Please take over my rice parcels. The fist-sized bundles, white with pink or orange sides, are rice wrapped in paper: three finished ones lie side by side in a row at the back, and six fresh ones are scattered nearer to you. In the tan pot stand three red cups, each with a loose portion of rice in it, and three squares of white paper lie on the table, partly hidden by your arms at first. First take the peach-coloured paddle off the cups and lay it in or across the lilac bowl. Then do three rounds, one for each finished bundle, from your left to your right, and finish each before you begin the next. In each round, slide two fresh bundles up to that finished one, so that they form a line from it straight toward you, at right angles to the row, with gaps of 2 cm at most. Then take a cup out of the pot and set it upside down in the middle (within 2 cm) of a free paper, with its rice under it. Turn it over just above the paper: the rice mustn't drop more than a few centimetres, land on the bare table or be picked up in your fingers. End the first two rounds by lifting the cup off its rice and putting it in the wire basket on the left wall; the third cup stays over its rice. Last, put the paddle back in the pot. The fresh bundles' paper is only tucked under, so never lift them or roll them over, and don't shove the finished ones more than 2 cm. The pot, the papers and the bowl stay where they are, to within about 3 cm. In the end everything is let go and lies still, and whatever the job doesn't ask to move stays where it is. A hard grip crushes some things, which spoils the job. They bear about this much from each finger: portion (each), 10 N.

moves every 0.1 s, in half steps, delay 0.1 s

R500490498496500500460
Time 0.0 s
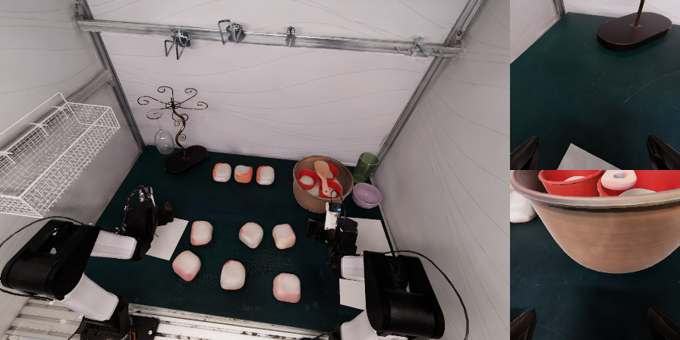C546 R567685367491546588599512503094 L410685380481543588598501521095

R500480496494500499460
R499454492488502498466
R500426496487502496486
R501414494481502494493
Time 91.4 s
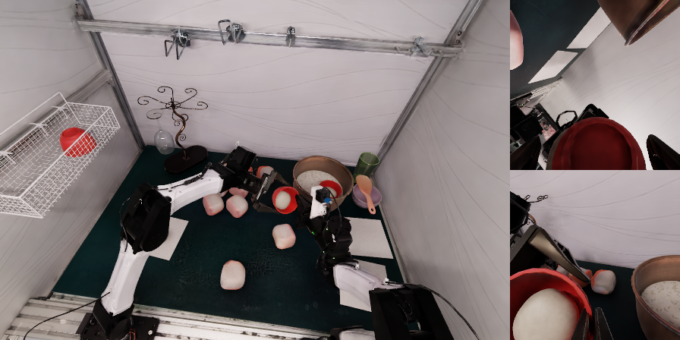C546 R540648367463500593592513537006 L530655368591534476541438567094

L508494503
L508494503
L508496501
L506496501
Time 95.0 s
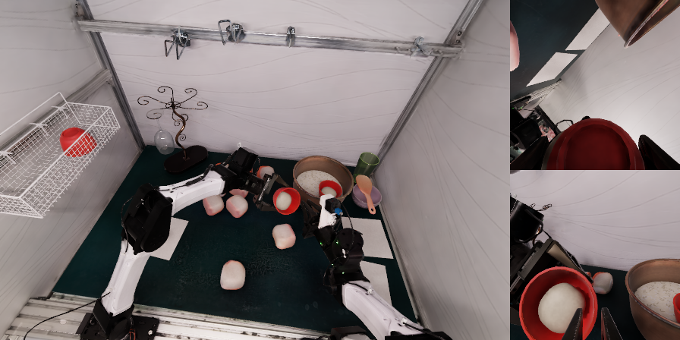C546 R544641356465496593593512536016 L532655368591534478540437566080

R529488503459516495500 L521502489506498497500
R531484508457518495500 L542516481510494499500
R537490507455522493500 L565528468514492498500
R537508504457520493500 L566530466514490498500
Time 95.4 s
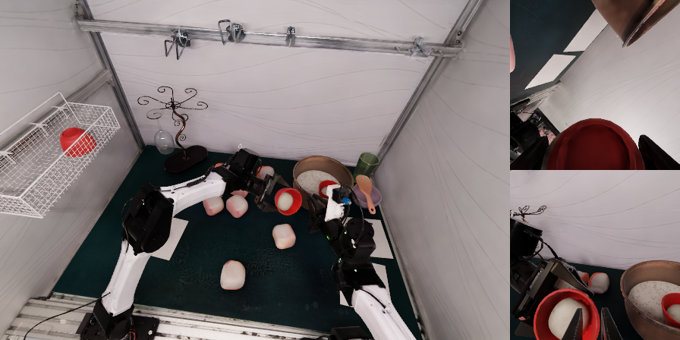C546 R547631356469506595594515529016 L535657366591535480539434564080

R542514501457522493500 L571530467516488498500
R548512498459522493500 L572532477518484498500
R554502497461522493500 L575536485520482498500
R544506497467518494500 L561536490516484498500
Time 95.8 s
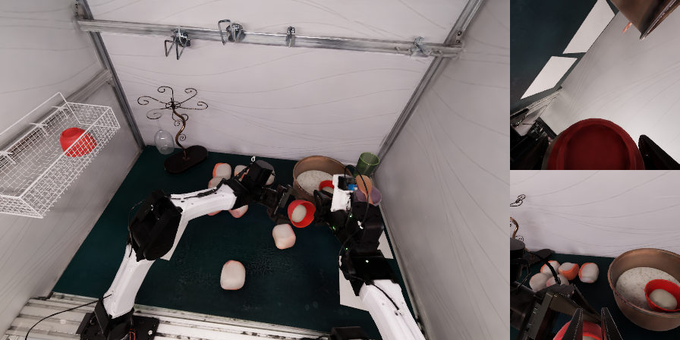C546 R552628357478521595597517519016 L546659358592535484537428559080

R550518496467518492500 L563552488514484498500
R558526493463518493500 L567560488512482501500
R570520493463520493500 L575564485514482500500
R555512491471516494500 L563554486512484501500
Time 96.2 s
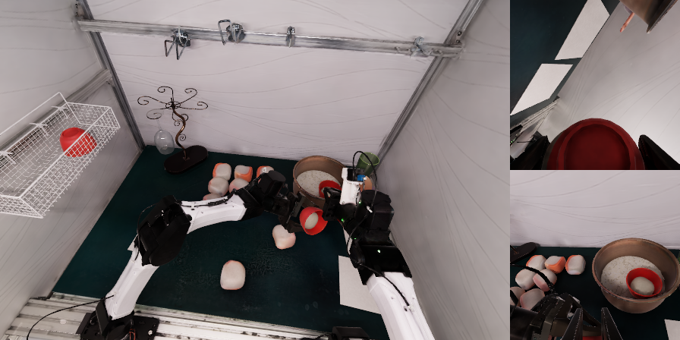C546 R560627357488534593598516507016 L556665353593536490535425555080

R555516487471514494500 L565542486514484498500
R559522487467514494500 L569528489517482494500
R573520489465516494500 L581524490523480491500
R555518489471512495500 L567522492519484492500
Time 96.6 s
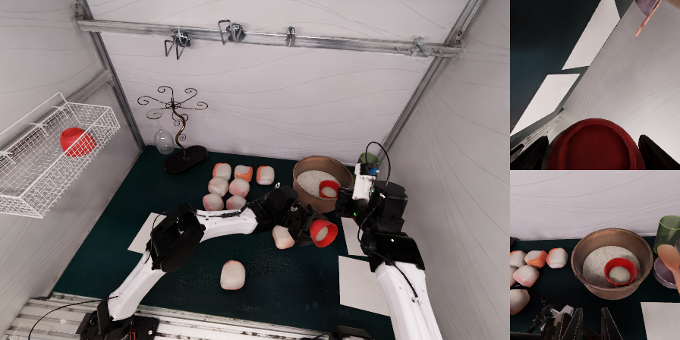C546 R571627357498544590599514496016 L565671348592538496534422552080

R553520485471510495525 L569530485517484494500
R555520485469510496525 L569534487518482496500
R571514485467514496514 L579534488521480493500
R551512488473510497500 L561528490517484494500
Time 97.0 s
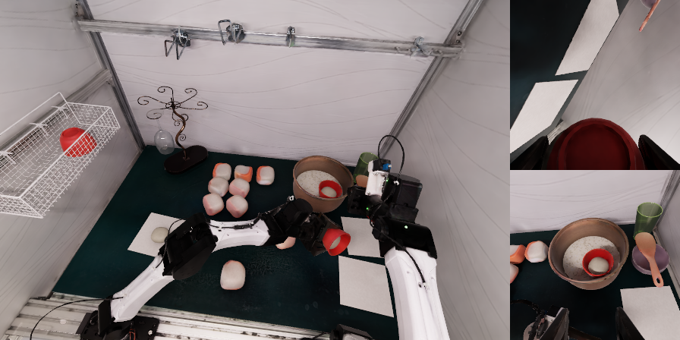C546 R581627356506554584598511486041 L576676343593538503532418547080

R554516483469510496500 L551530490518486496500
R564518480465512496500 L546528494520486496500
R572514483465516496500 L545522503520484496500
R576518481463518496500 L534532500528488501500
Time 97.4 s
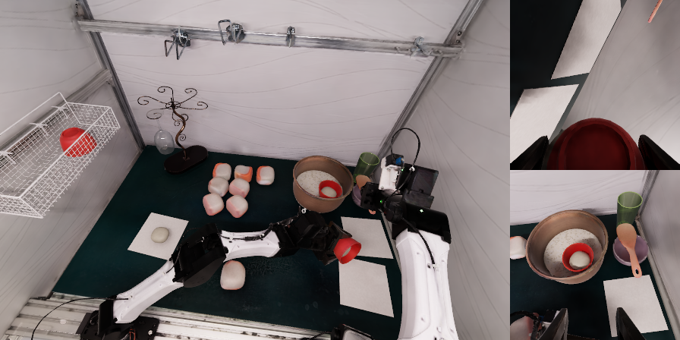C546 R591627356513563576597508478041 L583679339593537508530415543080

R574522477461516497500 L524542497537490506500
R564520476465514496500 L516538498541492509500
R547520476471510497500 L514530500541492509500
R521520477478506499500 L512518502541492507500
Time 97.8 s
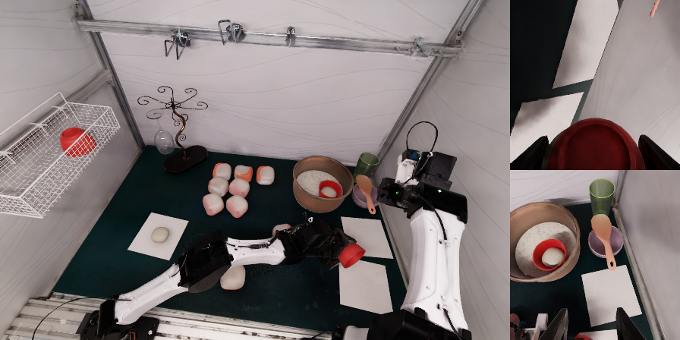C546 R602628355520572566595502469041 L585683337591539514533410529080

R510514481484502500500 L510512503541492507500
R506510485488502499500 L510510501541494507500
R504510487490502501500 L510510499541494507500
R505510489492502501500 L510510497541494507500
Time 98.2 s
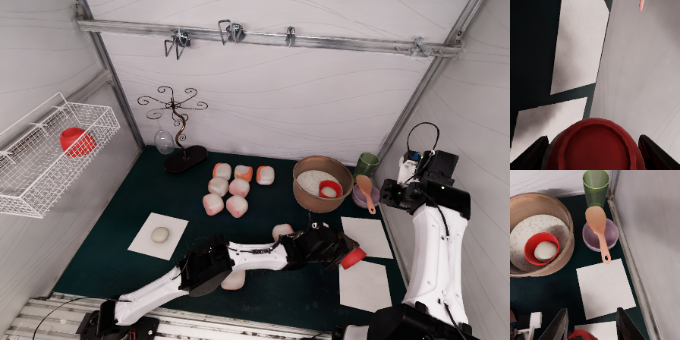C546 R602628354520574564595501469041 L587683336590538521536408513080

R505508491492502501500 L510510497541494507500
R505508493494500501500 L512510497541494505500
R503504496 L512508497541494505500
R501504496 L512508497541494503500
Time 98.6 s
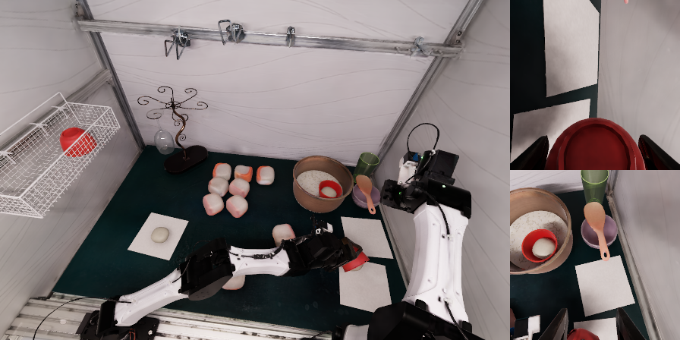C546 R603629353520576562595501468041 L587683334588538527541409496080

L511506495540496501500
L511512493541496503500
L509520493541496505500
L509526493543496507500
